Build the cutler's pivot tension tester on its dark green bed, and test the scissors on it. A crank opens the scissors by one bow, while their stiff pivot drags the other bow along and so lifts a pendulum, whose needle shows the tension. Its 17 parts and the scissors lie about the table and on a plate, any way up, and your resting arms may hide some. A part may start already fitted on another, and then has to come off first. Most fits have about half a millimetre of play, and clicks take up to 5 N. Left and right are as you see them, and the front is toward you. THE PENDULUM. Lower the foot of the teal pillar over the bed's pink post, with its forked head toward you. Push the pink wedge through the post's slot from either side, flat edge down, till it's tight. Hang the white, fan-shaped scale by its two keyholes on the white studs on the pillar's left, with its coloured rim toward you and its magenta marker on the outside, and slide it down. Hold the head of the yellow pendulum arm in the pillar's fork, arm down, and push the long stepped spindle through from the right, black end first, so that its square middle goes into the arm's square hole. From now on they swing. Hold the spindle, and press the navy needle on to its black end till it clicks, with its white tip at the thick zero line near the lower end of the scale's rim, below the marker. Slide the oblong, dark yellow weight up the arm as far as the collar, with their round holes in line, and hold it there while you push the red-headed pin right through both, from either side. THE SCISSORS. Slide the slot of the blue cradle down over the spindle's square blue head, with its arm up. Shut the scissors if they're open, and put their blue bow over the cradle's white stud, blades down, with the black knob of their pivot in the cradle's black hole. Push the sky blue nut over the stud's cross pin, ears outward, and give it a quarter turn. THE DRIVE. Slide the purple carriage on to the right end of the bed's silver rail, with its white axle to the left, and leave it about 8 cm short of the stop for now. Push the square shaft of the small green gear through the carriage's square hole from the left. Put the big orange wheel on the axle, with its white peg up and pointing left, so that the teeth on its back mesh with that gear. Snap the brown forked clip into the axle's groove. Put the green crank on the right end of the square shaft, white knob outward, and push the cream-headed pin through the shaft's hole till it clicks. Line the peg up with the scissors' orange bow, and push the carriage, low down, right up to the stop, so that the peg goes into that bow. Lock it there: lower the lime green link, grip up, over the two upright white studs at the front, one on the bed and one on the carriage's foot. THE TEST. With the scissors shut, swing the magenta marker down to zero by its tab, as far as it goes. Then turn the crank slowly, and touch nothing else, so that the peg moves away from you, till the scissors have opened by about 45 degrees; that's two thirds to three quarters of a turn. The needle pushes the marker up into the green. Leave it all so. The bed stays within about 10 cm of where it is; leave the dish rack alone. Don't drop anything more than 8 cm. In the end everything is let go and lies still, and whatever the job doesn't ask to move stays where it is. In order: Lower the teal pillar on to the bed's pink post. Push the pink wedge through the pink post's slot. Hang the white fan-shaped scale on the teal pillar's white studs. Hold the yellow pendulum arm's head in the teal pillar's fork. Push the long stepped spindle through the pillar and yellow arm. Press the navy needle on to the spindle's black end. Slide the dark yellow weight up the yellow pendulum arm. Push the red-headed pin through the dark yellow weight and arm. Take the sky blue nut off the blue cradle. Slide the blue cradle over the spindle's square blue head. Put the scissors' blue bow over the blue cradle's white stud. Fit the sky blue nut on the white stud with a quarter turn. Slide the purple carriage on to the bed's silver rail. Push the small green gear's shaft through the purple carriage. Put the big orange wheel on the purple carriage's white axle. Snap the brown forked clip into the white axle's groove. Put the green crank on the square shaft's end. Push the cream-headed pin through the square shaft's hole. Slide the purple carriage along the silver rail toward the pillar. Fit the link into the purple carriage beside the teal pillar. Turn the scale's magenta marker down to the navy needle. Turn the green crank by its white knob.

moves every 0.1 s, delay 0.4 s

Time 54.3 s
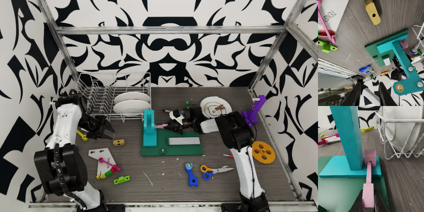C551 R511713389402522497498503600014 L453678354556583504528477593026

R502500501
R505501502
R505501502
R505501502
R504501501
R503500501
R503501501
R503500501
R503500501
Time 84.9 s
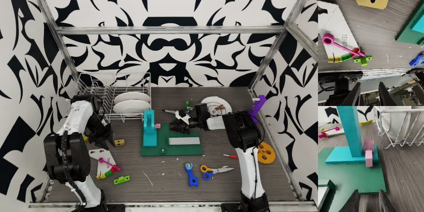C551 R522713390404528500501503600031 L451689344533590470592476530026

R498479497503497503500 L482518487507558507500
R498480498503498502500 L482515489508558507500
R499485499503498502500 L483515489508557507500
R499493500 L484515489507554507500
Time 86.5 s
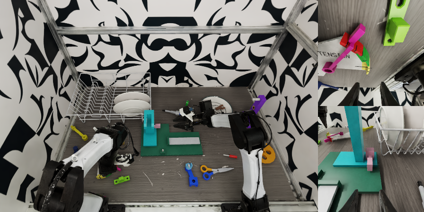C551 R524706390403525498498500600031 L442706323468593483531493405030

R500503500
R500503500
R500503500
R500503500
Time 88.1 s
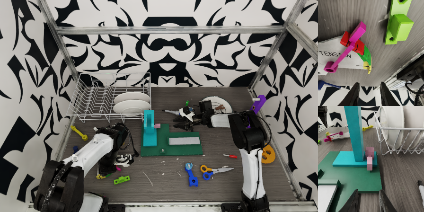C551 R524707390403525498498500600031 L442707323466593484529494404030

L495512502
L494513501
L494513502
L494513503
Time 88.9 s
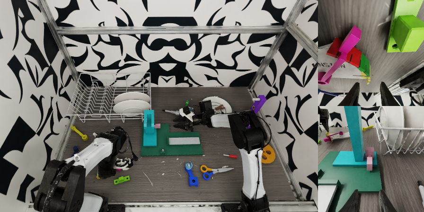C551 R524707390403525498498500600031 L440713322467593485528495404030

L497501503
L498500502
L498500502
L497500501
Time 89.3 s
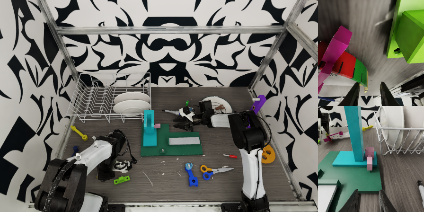C551 R524707390403526499498500600031 L439716321466593485527494404030

L498500501
hold
hold
hold
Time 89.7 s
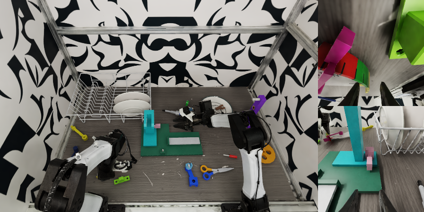C551 R524707390403526499498500600031 L439717321466593485527495404030

L500500500500500500470
L500500500500499500470
L500500500500500500487
hold
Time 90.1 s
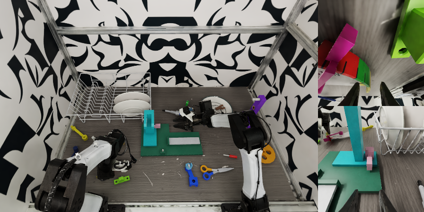C551 R524707390403526499498500600031 L438717322466593485528495404030

hold
hold
hold
hold
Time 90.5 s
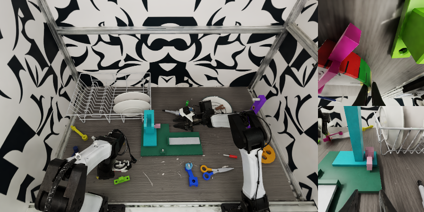C551 R524707390403526499498500600031 L438717322466593485528495404004

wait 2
L499487494497500500496
L497473489495500501496
L499462490495500501496
L501456495498501499496
L509459499498502493496
L517463499498503487496
L532464506499504471496
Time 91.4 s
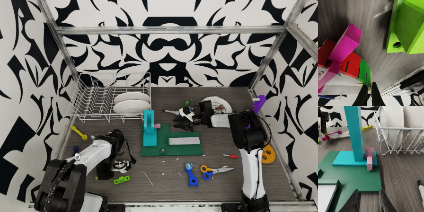C551 R524707390403526499498500600031 L438714320465592483528492404004

L545463513501505457496
L552458520504504447496
L558455523507505443496
L560452524508505441496
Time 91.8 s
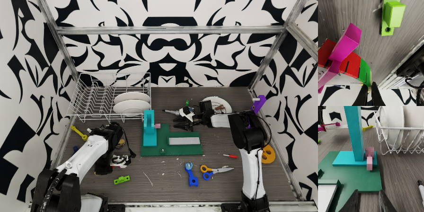C551 R524707390403526499498500600031 L440702322471594484526492404004

L561450525508505440496
L559449527508504441496
L556447528509503442496
L552447527509502445496
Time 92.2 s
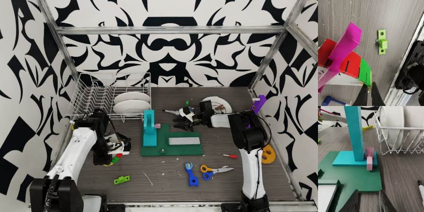C551 R524707390403526499498500600031 L451691330514598490522487403004

L547447526510501448496
L541452525509500454496
L535456524508498459496
L530465517505498470496
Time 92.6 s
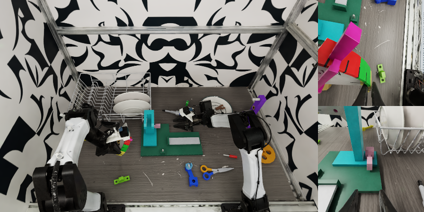C551 R524707390403526499498500600031 L463681338560580493513482402004

L528473511504499478496
L522477507504500485496
L516481506503499489496
L510484506503498491496
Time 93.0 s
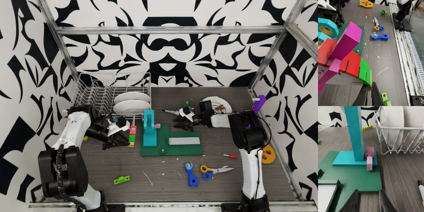C551 R524707390403526499498500600031 L474674344586550495505481402004

L508485506502498492496
L508485505503498492496
L508485505502498492496
L507487504502499493496
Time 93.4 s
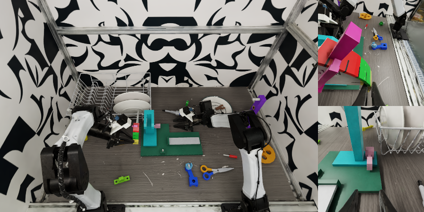C551 R524707390403526499498500600031 L477672345589545494502482402004

L505489504502499494496
L503492503502499496496
L501495501
hold
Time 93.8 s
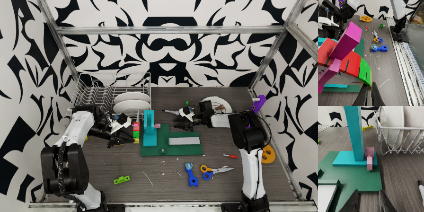C551 R524707390403526499498500600031 L478670345590542495503482402004

hold
hold
hold
L501500499
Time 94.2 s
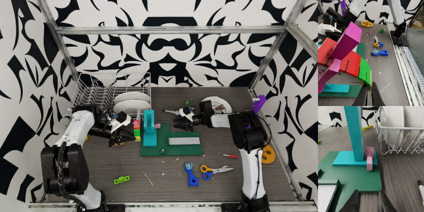C551 R524707390403526499498500600031 L479668346592538497503483401004

L503500499
L506500499
L508500500
L506500500
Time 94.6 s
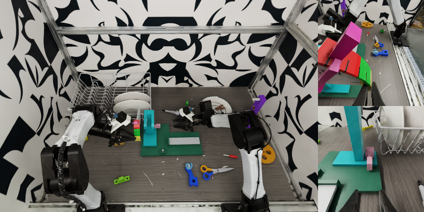C551 R524707390403526499498500600031 L479668346592538497503484401004

L503500500
hold
hold
hold
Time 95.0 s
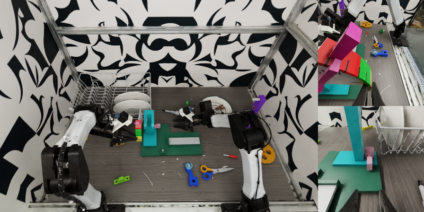C551 R524707390403526499498500600031 L481668346592538496502484401004

hold
L501502499
L501502499
hold
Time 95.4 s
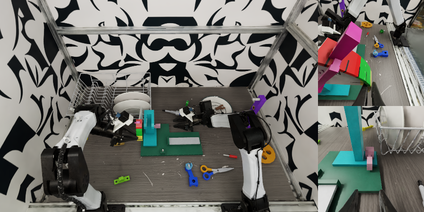C551 R524707390403526499498500600031 L481667346592539496503484401004

hold
hold
hold
hold
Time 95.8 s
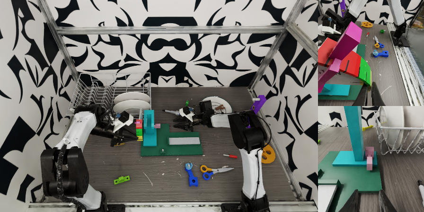C551 R524707390403526499498500600031 L482668346592539497503484401004

L502499499
L503499499
L503500500
L502501501501500500496
L502501500
hold
L502499499
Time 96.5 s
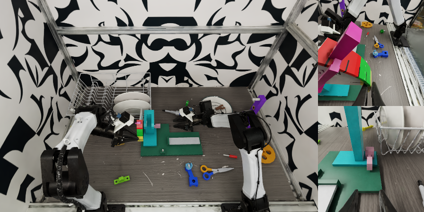C551 R524707390403526499498500600031 L482668346592539497503484401004

L502498498
L501497499
L501496499
L501496500
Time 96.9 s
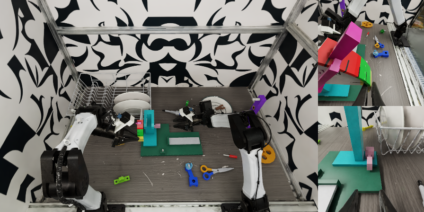C551 R524707390403526499498500600031 L483668346592539497503484401004

L501496501
L502497501
L502498502
L502498501
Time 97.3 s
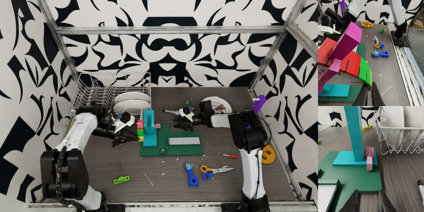C551 R524707390403526499498500600031 L483668346592539497503484401004

L501498500
L503498500
L505499501
L505499501
L504499501
L503498501501500499496
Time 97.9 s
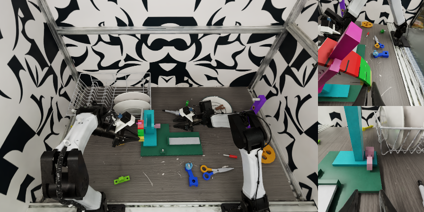C551 R524707390403526499498500600031 L483668346592539497503484401004

L505496500502501498496
L506495499502502497496
L507494499503502496496
L508493498503503495496
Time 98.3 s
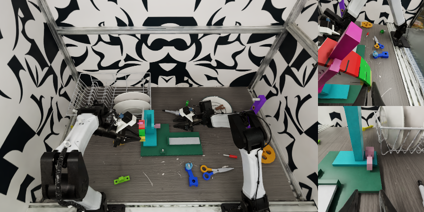C551 R524707390403526499498500600031 L484668346592539497503484401004

L509492498504503494496
L508492498504503494496
L508492499503503494496
L507492499503502495496
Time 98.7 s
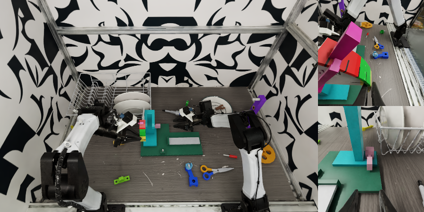C551 R524707390403526499498500600031 L485668346592539496503484401004

L500500500500500500496
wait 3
L500504499499500501496
L499508499497500502496
L498512498496500502496
L498514498495500503496
L497517497493500504496
L497520496491500505496
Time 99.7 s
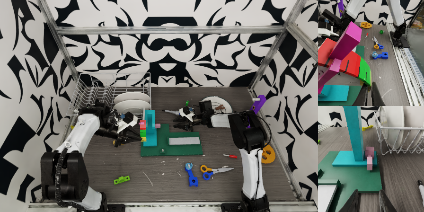C551 R524707390403526499498500600031 L485668345592538496502484401004

L497516496489500505496
L497512496487500505496
L496516496491500505496
L496520496495500505496
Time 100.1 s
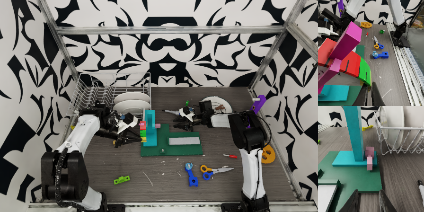C551 R524707390403526499498500600031 L485669345592538496502485401004

L497520495496500505496
L497514496495500504496
L498508498495501504496
L499505500497501503496
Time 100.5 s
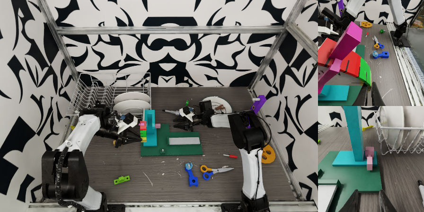C551 R524707390403526499498500600031 L485670346592538496502485401004

L499502501499501502496
L499502501
L500502501
L499503501
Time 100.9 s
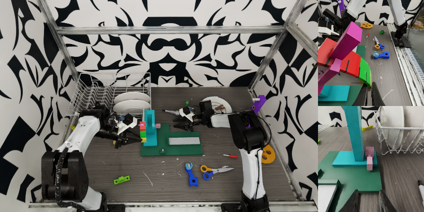C551 R524707390403526499498500600031 L485670346593537497502485401004

L499503501
L499502501
L499503501
L499503501
L500503501
L500503501
L500503501
L500503500
L500503500
L500503501
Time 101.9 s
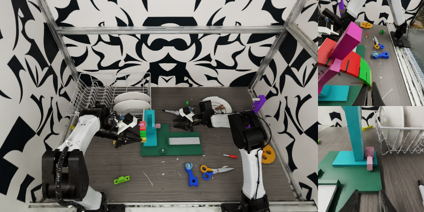C551 R524707390403526499498500600031 L485670346593537496502485401004

L500503501
L500503500
L500503500
L499503501
L499503501
L499503500
L499506498497500502496
L498509496494500504496
L497514494491500505496
L496518493488500507496
L496516493486499507496
L497512493485499507496
L496518493490499507496
L496523493494499507496
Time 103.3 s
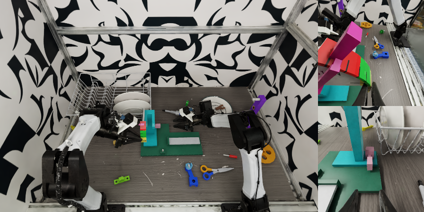C551 R524707390403526499498500600031 L486670346593538496502484401004

L496517495495499505496
L497510497496499503496
L498506499498500502496
L499503501501500501496
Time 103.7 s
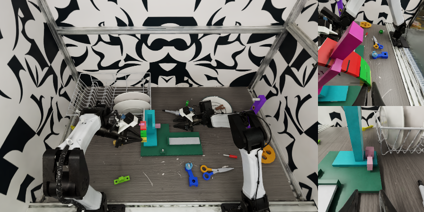C551 R524707390403526499498500600031 L486670346592538495501483401004

L499504501
L499504501
L499504501
L499504501
L499504501
L499504501
L499504501
L499504501
L498503500
L498502499500499501496
L498501498499499501496
L498501498498499501496
L498501498
L498501498
L498501498
L498501498
L498501498
L498501498
L498501498
L498501498
L497499496496498501496
L497498494494498500496
L497496492492497500496
L496495490490497500496
L496495490490497500496
L496495490490497500496
L497495490490497500496
L497495490491497500496
L496495490491497500496
L497495490491497500496
L497495490491498500496
L498496490491498500496
L499496490492499500496
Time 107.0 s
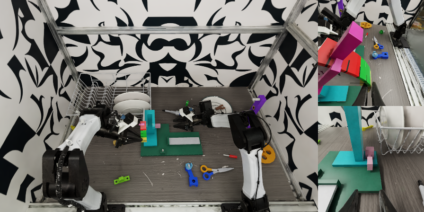C551 R524707390403526499498500600031 L486670346593537495502483401004

L500497490493499500496
L500497490493499500496
L500497490493500500496
L500498490493500500496
